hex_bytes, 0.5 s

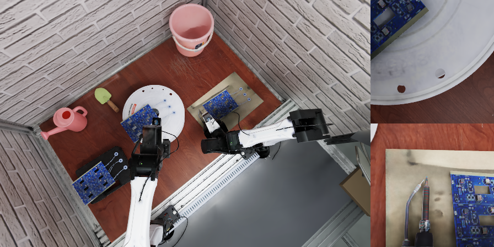R 121 854 198, -29 64 71, 83 -19 52, 39. L -105 736 80, 1 94 34, 100 0 -3, 40. Camera 918, 0 98 22, 100 0 0

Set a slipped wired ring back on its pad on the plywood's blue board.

7FE80080180080080090A8008008008008008008F9
